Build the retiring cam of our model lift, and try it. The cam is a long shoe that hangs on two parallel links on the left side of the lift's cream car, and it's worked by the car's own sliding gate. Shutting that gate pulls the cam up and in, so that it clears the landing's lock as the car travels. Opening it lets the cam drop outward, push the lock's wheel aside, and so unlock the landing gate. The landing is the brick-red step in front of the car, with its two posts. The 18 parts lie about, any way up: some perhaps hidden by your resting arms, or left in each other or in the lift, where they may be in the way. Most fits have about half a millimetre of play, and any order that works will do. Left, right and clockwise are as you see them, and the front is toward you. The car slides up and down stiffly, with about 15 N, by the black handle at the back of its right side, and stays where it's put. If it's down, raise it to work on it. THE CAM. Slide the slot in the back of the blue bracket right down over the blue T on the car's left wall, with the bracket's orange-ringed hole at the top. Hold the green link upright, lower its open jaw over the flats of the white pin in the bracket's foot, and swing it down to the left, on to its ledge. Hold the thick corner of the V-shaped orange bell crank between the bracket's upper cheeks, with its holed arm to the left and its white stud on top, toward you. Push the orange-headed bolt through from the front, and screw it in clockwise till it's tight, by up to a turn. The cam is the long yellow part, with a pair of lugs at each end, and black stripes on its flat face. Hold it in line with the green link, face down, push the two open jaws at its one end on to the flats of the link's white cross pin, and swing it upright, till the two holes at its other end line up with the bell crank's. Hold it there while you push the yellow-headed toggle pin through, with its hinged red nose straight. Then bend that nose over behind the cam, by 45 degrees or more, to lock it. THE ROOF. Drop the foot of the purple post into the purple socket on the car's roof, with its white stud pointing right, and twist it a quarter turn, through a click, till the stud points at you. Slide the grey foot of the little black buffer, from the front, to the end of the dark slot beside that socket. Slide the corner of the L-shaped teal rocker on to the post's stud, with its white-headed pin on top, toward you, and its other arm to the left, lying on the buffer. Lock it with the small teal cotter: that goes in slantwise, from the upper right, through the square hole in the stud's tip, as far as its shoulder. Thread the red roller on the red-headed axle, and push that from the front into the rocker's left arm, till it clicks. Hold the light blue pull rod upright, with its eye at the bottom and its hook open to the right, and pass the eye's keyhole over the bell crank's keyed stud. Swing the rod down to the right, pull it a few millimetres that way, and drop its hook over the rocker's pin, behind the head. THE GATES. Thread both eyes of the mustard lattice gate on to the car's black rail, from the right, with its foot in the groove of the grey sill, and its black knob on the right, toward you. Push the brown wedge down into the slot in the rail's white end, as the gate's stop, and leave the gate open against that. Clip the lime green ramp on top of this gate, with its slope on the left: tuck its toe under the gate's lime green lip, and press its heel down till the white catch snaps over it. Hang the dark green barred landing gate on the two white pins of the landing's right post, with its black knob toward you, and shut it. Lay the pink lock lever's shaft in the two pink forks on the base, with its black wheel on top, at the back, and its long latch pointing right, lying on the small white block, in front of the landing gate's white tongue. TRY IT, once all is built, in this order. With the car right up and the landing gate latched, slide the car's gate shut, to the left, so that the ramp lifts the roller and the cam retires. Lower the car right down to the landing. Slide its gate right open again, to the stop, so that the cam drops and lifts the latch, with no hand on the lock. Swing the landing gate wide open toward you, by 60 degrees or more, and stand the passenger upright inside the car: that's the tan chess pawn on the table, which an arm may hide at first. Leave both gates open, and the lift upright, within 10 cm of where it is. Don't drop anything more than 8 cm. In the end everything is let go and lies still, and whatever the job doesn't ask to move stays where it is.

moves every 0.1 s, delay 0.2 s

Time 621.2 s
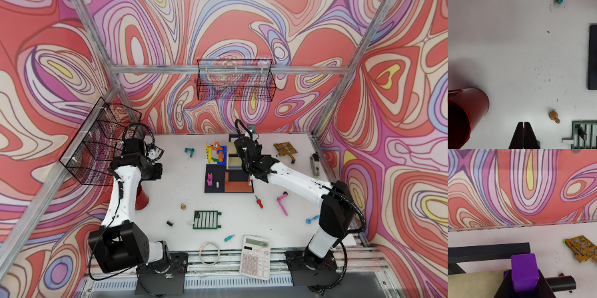C551 R530656392512533594599495489020 L428675357505592540600494501000

R495493505502496504500
R495493502503497503500
R496493501503498503500
R497493501503499503500
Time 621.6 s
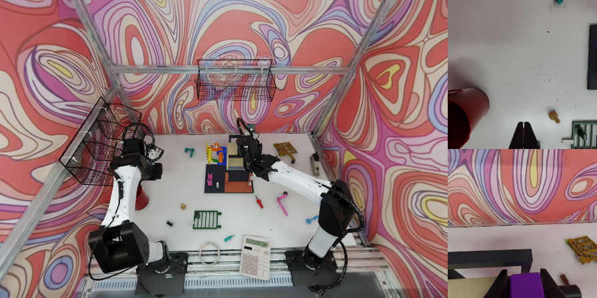C551 R530658394508536593600495494031 L428675357505592540600494501000

R498493500503500503500
R499492500503501503500
R500492500503501503500
R501493500503501503500
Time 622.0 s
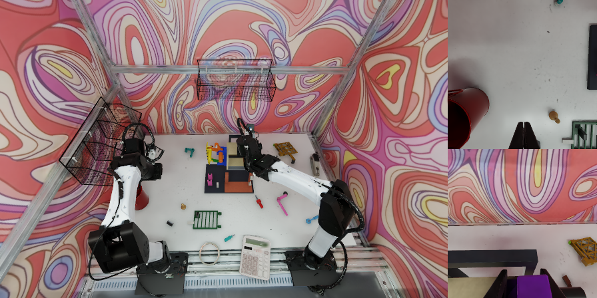C551 R529658394506536593600495495031 L428675357505592540600494501000

R501494500502501502500
R501494499
R501494499
R502494499
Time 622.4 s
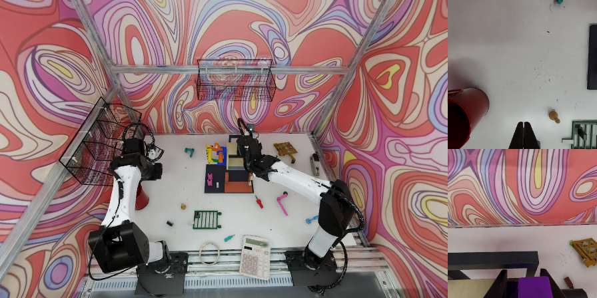C551 R529658395506535594600497495031 L428675357505592540600494501000

R502494500
R502494500
R502494500
R502494500
R502495499
R501495499
R501492492
R501490485
R501488480
R498490477
R497498478
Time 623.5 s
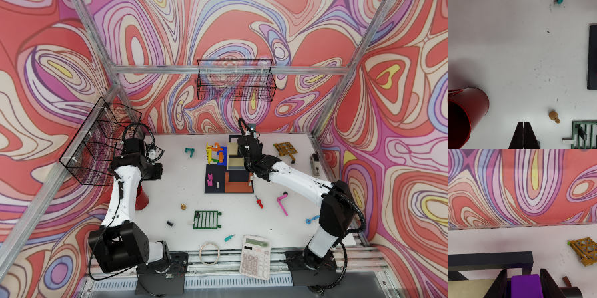C551 R530654393507533594600498493031 L428675357505592540600494501000

R499506483497499498500
R500511486496500497500
R499511487496499497500
R499509486496499497500
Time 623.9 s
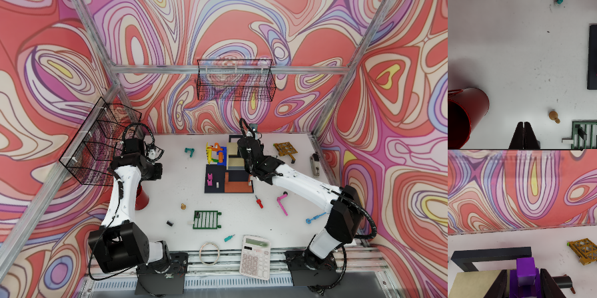C551 R529650388507531595600501493031 L428675357505592540600494501000

R499507485497498497500
R499506485497499498500
R499507488497499498500
R499509492497499497500
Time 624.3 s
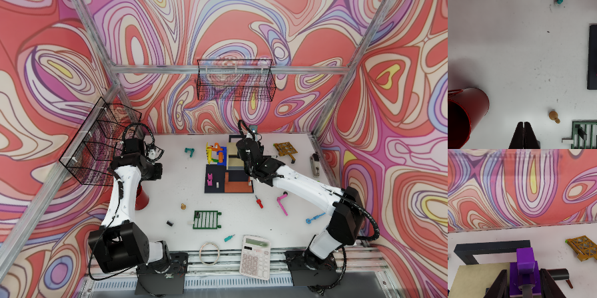C551 R529650385507532595600500492031 L428675357505592540600494501000

R499510494497498497500
R499510495497498497500
R499509495497498497500
R499509495497498497500
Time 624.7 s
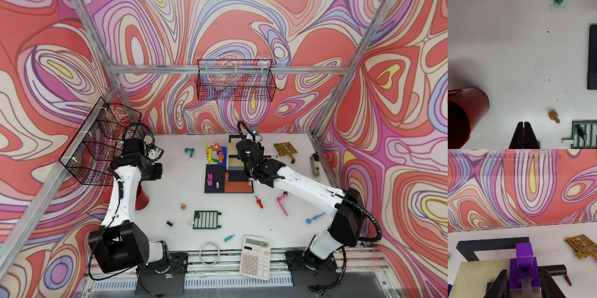C551 R529650384508532594600500492031 L428675357505592540600494501000

R498508496498498498500
R498506497
R498503498
hold
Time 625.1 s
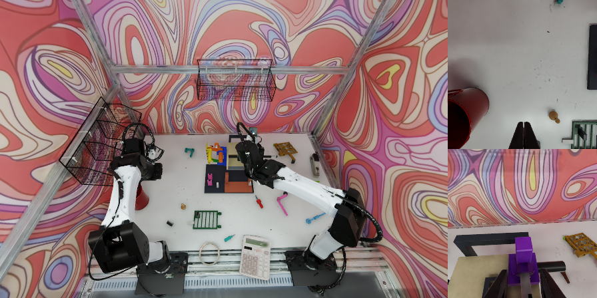C551 R529652383508534594600498492031 L428675357505592540600494501000

hold
hold
hold
hold
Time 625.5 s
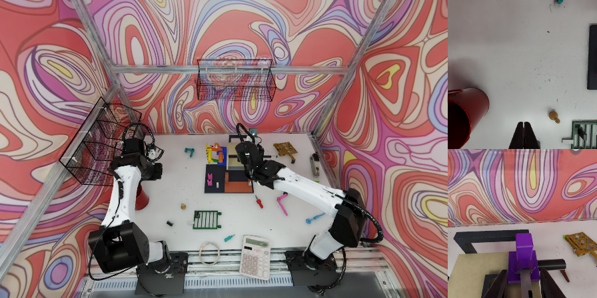C551 R529652383507534594600498493031 L428675357505592540600494501000

hold
hold
R500493494 L504506495497503501540
R501486487 L509511489495505502540
R511479484499500500500 L511521480490508504534
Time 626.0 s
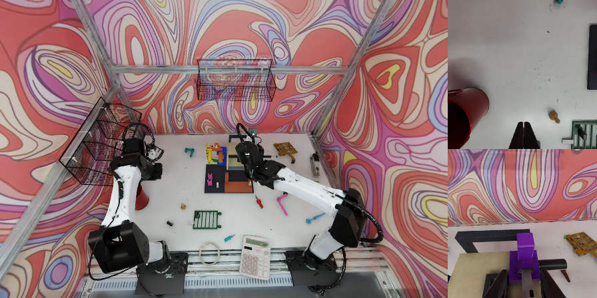C551 R529652383507534594600498494031 L428675357505592540600494501007

R523474485 L512529472485512505509
R536473489498502501500 L510530468484513507505
R541475491497501501500 L508529467484513507500
R540483494495500500500 L506526469485512507500
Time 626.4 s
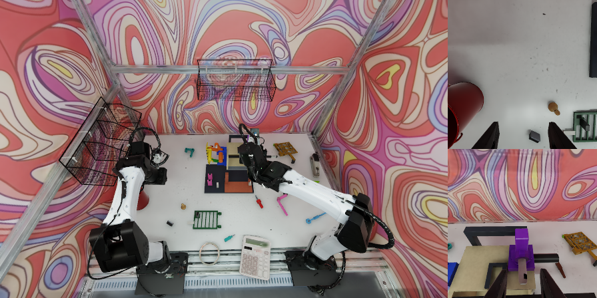C551 R531647378504535594600498496031 L431681353506595531600496494046

R540493495492498498500 L505525470486512506500
R540502494489496497500 L505525471486513506500
R540506494487495496500 L506526470486513506500
R540514496484493496500 L507528468484514507500
